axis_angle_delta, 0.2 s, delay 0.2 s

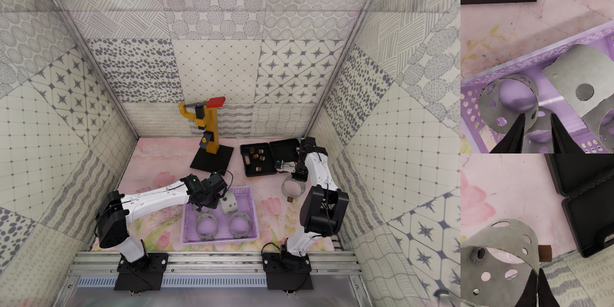R 348 -393 145, 19 -8 -98, 93 -31 20, 2. L 229 27 123, 31 -9 -95, -29 -96 0, 32. Camera -118 -60 895, 63 -1 -78, 0 -100 1

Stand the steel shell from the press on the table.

right position: -0.7 -1.4 -3.9; rotation: 0.36 0.93 0.09 10.9; gripper: 0.0
left position: 0.0 0.0 0.0; gripper: 3.2
